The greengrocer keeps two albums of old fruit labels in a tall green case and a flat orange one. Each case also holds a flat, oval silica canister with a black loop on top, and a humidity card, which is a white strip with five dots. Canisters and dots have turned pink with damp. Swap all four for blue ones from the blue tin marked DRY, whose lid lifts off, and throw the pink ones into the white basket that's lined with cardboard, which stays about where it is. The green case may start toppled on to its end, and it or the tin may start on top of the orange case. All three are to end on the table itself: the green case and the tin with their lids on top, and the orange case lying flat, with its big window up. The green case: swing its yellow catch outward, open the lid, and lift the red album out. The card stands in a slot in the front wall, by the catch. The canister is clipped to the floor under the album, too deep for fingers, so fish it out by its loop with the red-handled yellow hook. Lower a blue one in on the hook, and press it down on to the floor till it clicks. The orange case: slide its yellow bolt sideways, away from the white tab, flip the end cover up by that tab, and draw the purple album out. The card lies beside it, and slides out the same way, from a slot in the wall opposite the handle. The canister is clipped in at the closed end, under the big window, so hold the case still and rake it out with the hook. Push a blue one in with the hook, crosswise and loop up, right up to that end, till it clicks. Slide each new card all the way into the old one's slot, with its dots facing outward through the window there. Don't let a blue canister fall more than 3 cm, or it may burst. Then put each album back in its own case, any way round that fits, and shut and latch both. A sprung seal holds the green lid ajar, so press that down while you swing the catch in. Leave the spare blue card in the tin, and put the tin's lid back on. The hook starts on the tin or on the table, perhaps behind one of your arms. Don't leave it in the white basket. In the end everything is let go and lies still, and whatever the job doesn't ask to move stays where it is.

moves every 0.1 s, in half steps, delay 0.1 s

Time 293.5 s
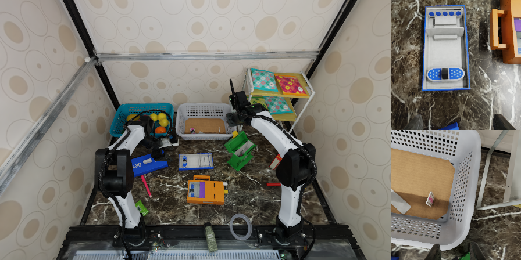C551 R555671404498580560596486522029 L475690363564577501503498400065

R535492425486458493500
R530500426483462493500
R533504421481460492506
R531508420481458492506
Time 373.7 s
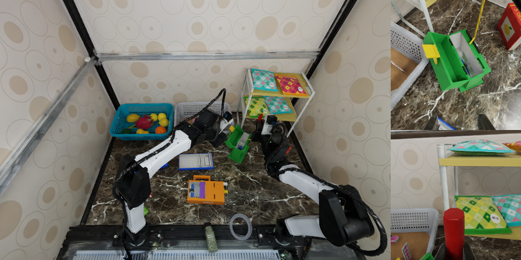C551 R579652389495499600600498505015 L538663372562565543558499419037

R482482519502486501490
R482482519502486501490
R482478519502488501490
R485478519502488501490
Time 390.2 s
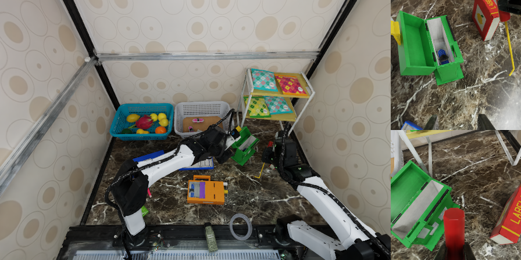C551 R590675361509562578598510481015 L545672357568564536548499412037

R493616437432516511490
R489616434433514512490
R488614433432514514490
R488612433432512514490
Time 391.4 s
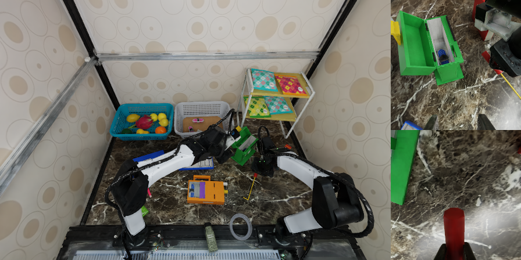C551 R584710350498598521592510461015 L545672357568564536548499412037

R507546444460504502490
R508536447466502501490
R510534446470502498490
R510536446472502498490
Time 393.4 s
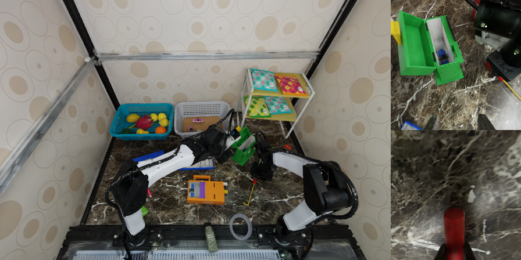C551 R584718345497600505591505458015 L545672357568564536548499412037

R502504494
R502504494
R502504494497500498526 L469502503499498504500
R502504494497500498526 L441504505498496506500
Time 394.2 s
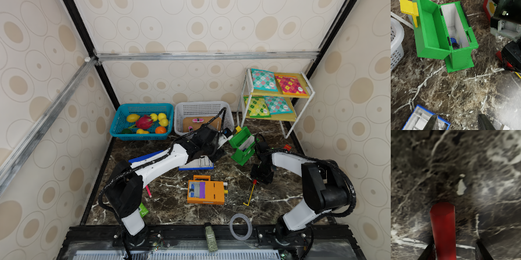C551 R585720341498600499591502458040 L536673359564567538552499415037

R499404516509500501500 L404504494495500507500
R497410522512500501500 L422504493497500505500
R482424519516494499500 L424504491497502505500
R466440513517488497500 L420508486495502507500
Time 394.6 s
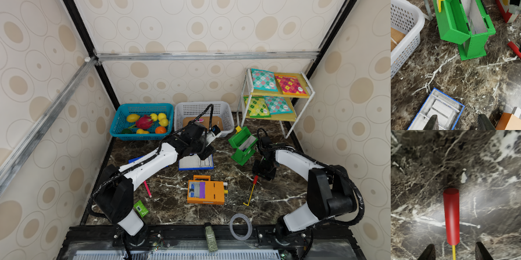C551 R584710343497600502591503458040 L524673362561568540555500417037

R451436517522484496500 L406510488494502508500
R460442526524490500500 L420508489495502507500
R451450536527492499492 L424508486497502505500
R437462539528490498492 L422510483494504505500
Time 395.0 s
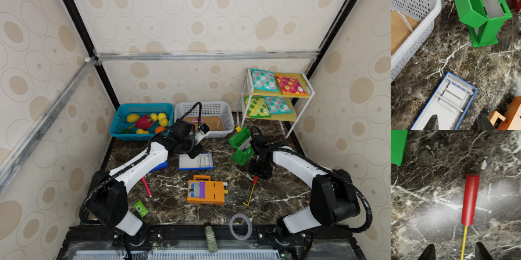C551 R578705342499600506594503466038 L511673363558570541557501418037

R417464542531486497495 L408512485493502507500
R430468544529490500500 L425508485494502505500
R430474552530494502492 L429510480494504505500
R425480555530494502492 L425514478492506504500
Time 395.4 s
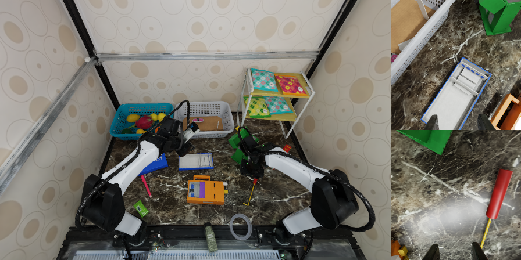C551 R568702343501599513597502476031 L499673365555572542560501420037

R410480557533490501500 L410514482492504504500
R422478553531492504500 L427512479492502504500
R422476556533494506493 L435512474492504504500
R417476557535492505493 L432512475492506504500
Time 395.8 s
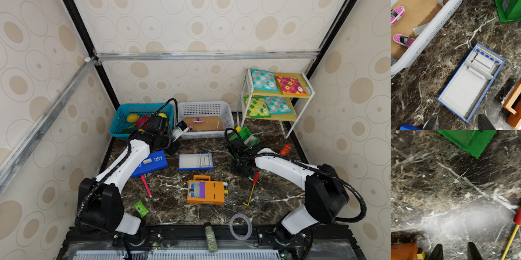C551 R558703345502598521599501484023 L486674367551575542562502422037

R402478561537490503500 L418512478492504504500
R415478553533492506500 L430508481493504503500
R415478556533492506500 L468504476496508499500
R414480555534492507500 L497498476497510498500
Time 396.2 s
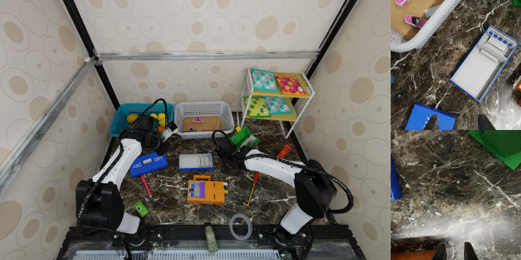C551 R547704348503596529600499492019 L474676367547578541564502423037

R405480556534490507500 L506496480498508496500
R413480549533490508500 L505494482498506496500
R426482551532492510500 L505494482498506496500
R439482553530494509500 L504494483498506496500
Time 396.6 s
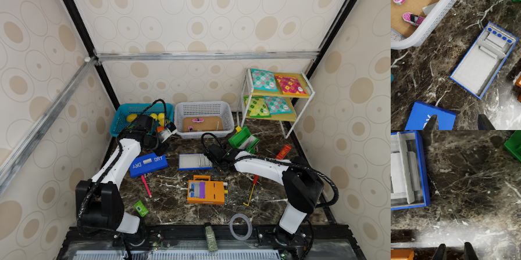C551 R537706351503593537600498499019 L473676366548578540563501422037

R440484551529492510500 L506494485498504496500
R443482548528492509500 L505494489
R447478546525492510500 L502494494
R452478542523492509500
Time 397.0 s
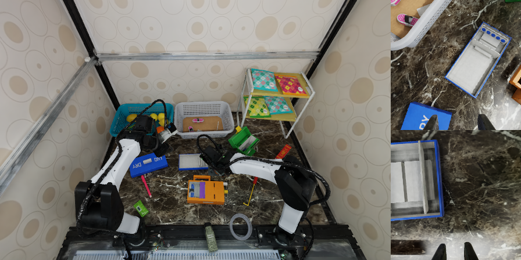C551 R532709353502590543600497502019 L474675364550578538561500421037

R453476540523492509500
R454476539523492509500
R452476537523492509500
R458476536520494509500
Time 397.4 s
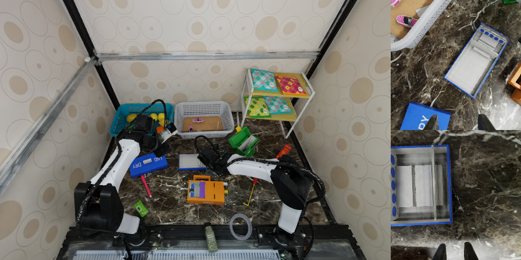C551 R530710355501589547600496505019 L475675364551577538561500420037

R462474534518496510500
R466472532516498511500
R467470530516498511500
R468470532516498511500
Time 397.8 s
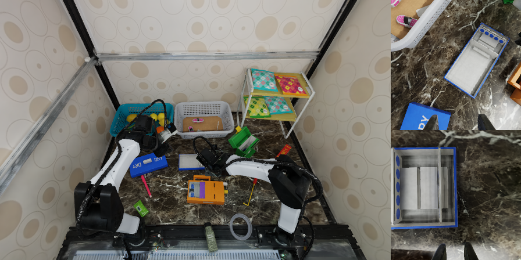C551 R529711356500588548600496507019 L475675364551577538561500420037

R470470530515498510500
R471470528515498510500
R474474523513500509500
R481482516510500507500
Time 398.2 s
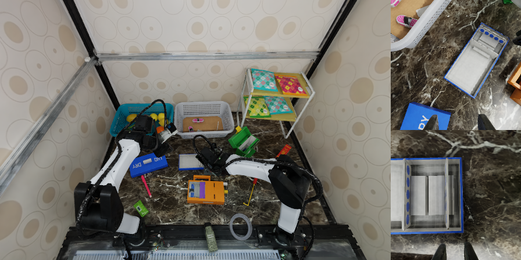C551 R526709358498586551600499507019 L475675364551577538561500420037

R490492508
R497496505
hold
hold
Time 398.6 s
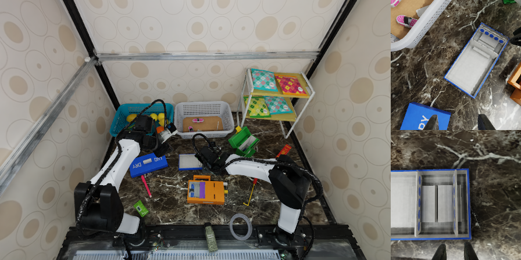C551 R525707359496584554600501507019 L475675364551577538561500420037

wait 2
R506518499498500496500
R508534498496500495500
R510540502496500495500
R514540507
R513534509
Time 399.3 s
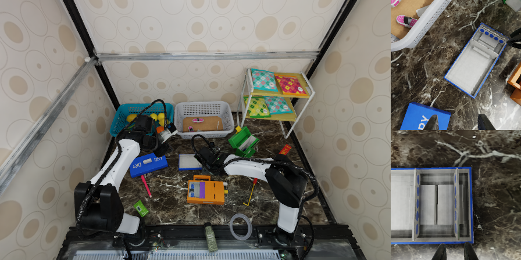C551 R524710360496584554600499508019 L475675364551577538561500420037

R513536509
R513538506
R512540504495502497500
R510538502
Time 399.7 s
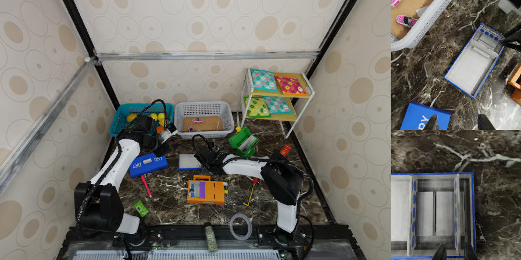C551 R524713363496584555600499508019 L475675364551577538561500420037

R509534504
R509526504
R504514498498498503500
R496504492
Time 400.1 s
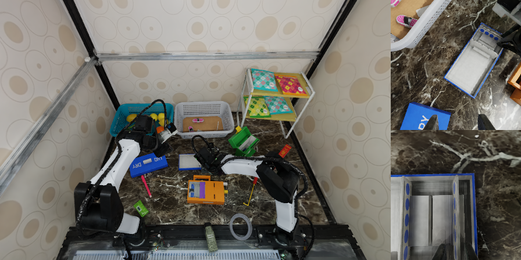C551 R524716364497584555600499507019 L475675364551577538561500420037

R497504491
R501504488
R503504492
R503504492
R503504492496498502482
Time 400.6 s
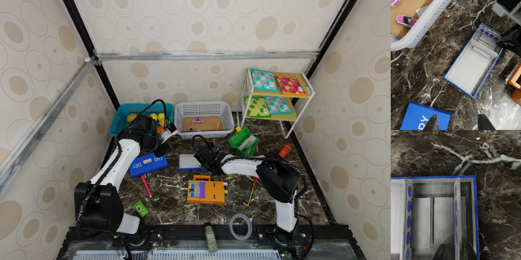C551 R524716364497583555600499507019 L475675364551577538561499420037

R503504492496498502482
R503506492496498502494
R501504491
R504504491
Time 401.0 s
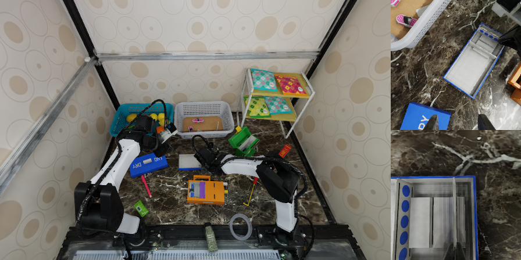C551 R523716364496583555600500507001 L475675364551577538561499420037

R504504491
R504504491
R502504490
R503504492
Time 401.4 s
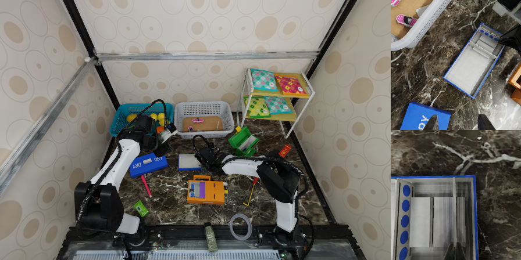C551 R523716364495583555600501508001 L474675364551577538561499420037

R505504493
R505504493
R505504493
R505504496
R505504496
R505504496
R505504496
R505504496
R504504498
R504504498
R502504497
R502504497
R502504497
R501504498
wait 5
R495482504502500501500
R490460508505500503500
R492452509505500503500
